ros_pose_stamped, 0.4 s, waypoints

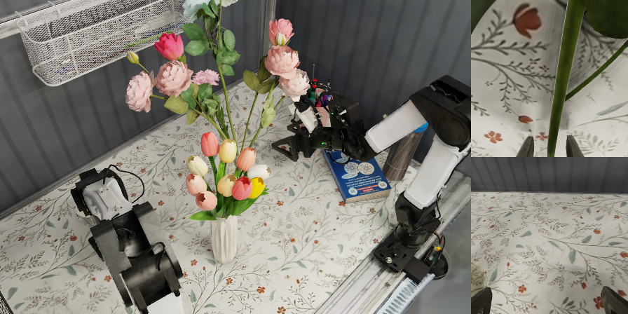R 387 -280 109, 88 30 -37, 27 -95 -14, 93. L 427 222 22, -4 0 -100, -6 -100 0, 27. Camera -115 385 891, 50 -48 -72, -69 -72 0
right_pose: {position: {x: 0.3874, y: -0.2799, z: 0.1092}, orientation: {x: -0.825, y: -0.074, z: -0.545, w: 0.133}}
right_gripper: {position: 0.0926}
left_pose: {position: {x: 0.4273, y: 0.2216, z: 0.0219}, orientation: {x: -0.999, y: 0.031, z: 0.018, w: 0.000}}
left_gripper: {position: 0.0267}

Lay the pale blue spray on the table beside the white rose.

right_pose: {position: {x: 0.3875, y: -0.2799, z: 0.1093}, orientation: {x: -0.825, y: -0.074, z: -0.545, w: 0.133}}
left_pose: {position: {x: 0.4218, y: 0.2280, z: 0.0184}, orientation: {x: -0.999, y: 0.031, z: 0.037, w: 0.010}}
left_gripper: {position: 0.0278}
